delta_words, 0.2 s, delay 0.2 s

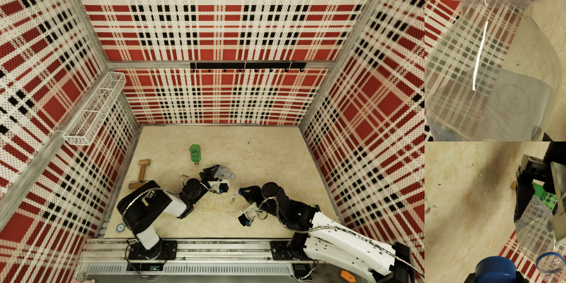R 139 719 304, -57 58 59, -55 -79 25, 31. L 36 742 419, 67 7 74, 34 85 -39, 58. Camera 883, 0 77 63, 100 0 0

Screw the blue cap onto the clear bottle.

R left 13 up 37 away 12 tipaway 11 ccw 5 tipleft 7 close 31 L left 14 up 16 near 5 tipaway 8 tipleft 6 close 41
